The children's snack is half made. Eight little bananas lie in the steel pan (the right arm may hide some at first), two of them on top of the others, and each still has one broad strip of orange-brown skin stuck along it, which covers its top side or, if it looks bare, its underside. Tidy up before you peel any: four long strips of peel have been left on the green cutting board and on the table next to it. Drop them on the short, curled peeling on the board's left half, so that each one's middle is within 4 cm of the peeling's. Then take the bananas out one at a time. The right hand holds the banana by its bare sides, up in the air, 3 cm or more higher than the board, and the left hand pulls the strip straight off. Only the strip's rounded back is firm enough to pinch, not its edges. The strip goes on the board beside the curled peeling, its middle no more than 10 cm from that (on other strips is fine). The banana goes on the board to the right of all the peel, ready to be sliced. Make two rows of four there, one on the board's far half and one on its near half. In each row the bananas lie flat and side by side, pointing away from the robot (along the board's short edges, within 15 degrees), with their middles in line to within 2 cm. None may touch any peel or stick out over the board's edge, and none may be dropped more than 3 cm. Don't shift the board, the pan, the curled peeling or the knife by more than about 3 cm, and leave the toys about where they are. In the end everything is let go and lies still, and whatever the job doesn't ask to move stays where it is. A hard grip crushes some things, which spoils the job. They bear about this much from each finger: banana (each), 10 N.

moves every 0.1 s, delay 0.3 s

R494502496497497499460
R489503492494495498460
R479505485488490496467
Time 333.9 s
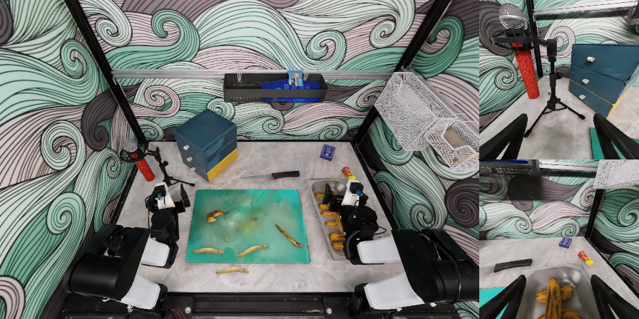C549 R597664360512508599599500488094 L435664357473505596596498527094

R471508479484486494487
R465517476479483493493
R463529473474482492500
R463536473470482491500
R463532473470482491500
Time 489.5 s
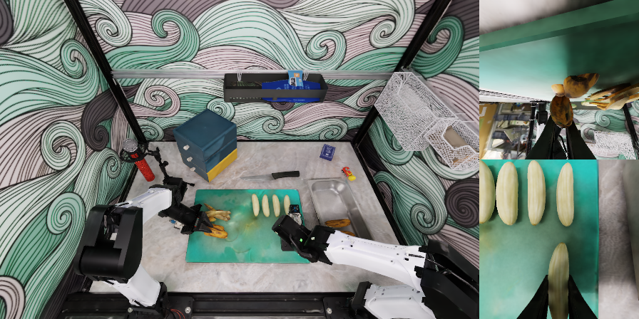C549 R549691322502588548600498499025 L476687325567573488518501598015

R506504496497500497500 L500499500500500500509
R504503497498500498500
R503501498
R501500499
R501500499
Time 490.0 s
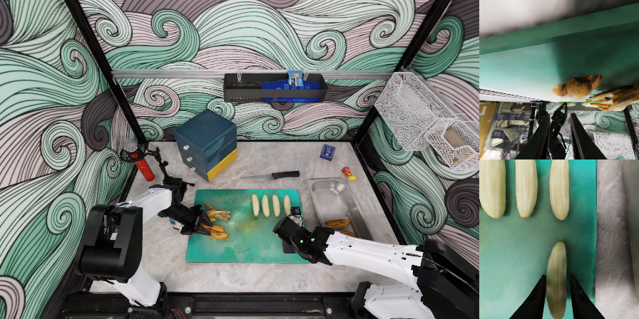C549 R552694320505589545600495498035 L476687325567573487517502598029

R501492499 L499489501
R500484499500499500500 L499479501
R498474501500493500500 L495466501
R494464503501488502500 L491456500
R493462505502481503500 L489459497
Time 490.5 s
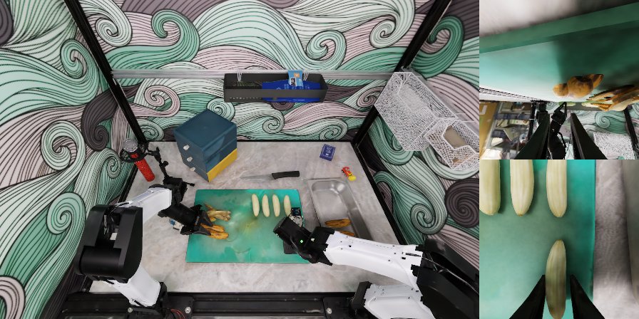C549 R553694319507590543600493498035 L476686325567573486517503598029

R493466503501476502500 L490467494
R497471502500472501500 L495482490
R497472503500470501500 L498490491
R503471506500468501500 L500494494
R507469508501467502500 L500495497502502500500
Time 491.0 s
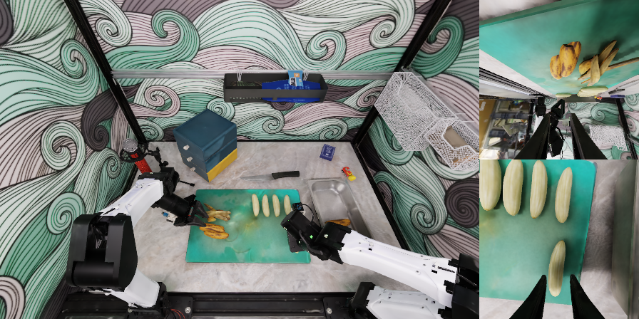C549 R554685320499590543599494514035 L473673327567573489515501599029

R513472510501466502500 L500495499503502500500
R515476509501464502500 L500495500503502500500
R517483509501463503500 L500495500503501500500
R517486509502462503500 L500496500
R516487510503461504500
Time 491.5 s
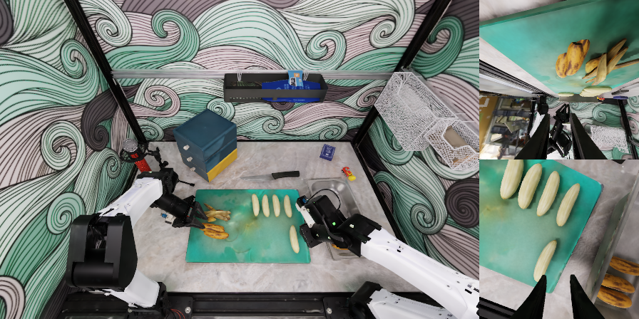C549 R561677323487592538591496542035 L473673325567573486516504599029

R515487511504460504500
R516489512504459504500
R517489511504460504500
R518489511504460505500
R518489510504461505500
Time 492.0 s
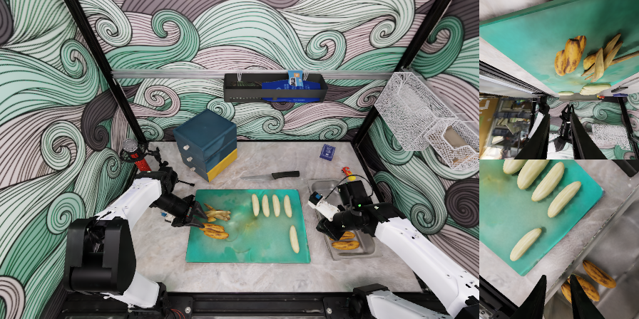C549 R575676327475593527572499570034 L473671325567573487517501599029

R519490509504461505500
R520491508503462505500
R520491506503464505500
R517492504502468504500
R512492501502473504500
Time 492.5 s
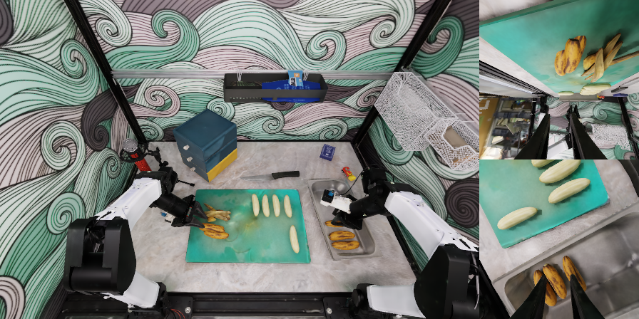C549 R587676333465592515540501592034 L473671325567573487517501599029

R508494500501477504500
R506497499501481504500
R505498499500485504500
R504499498500488503500
R503497499500491503500
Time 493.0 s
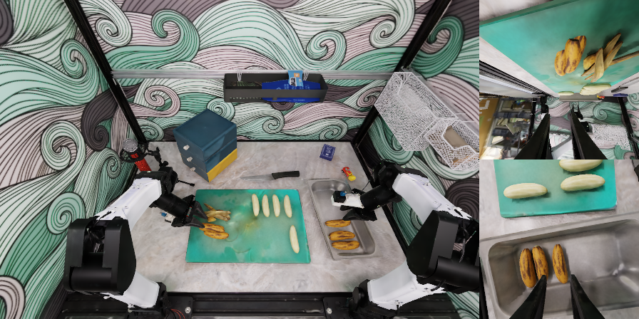C549 R597675336460592503507500600034 L473671325567573487517501599029

R501499499500493502500
R500501499499495502500
R499504499499496502500
R499503499499497502500
hold
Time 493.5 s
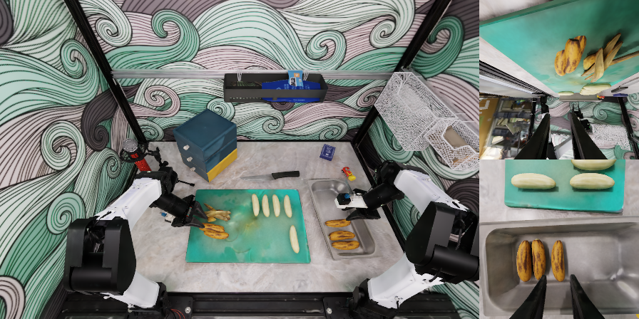C549 R599677336458591500498499600034 L473671325567573487517501599029

hold
hold
hold
R498499500
R499498500
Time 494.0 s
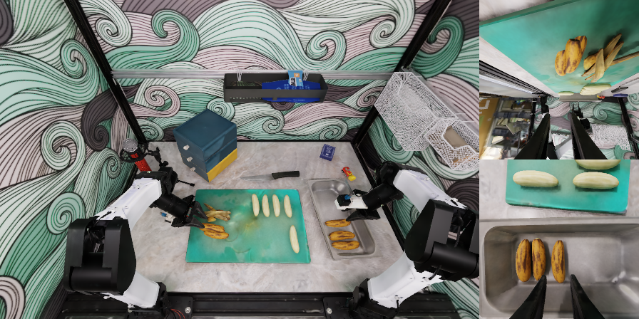C549 R599678336458591498495500600034 L473671325567573487517501599029

R499498500
R499497500
R499497500
R498498500
hold
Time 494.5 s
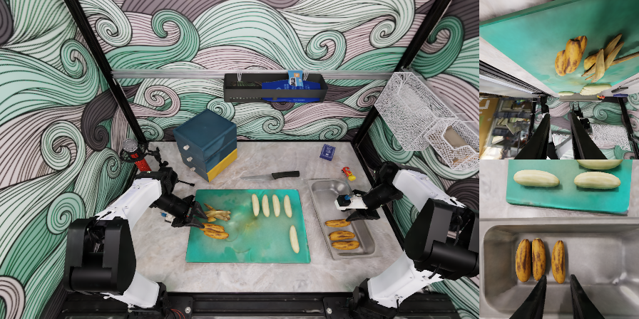C549 R599678336458591498494500600034 L473671325567573487517501599029

hold
hold
R499511500500500500508
R499522500500500499508
R500536500500500499505
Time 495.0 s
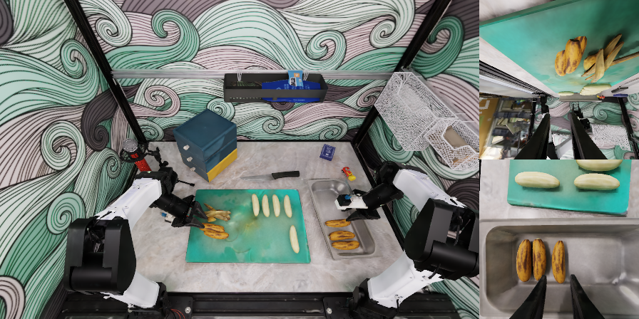C549 R599677336457590497494500600034 L473671325567573487517501599029

R500546500
R502541503
R502533505503500497500
R503524507504500497500
R502521505503500497500
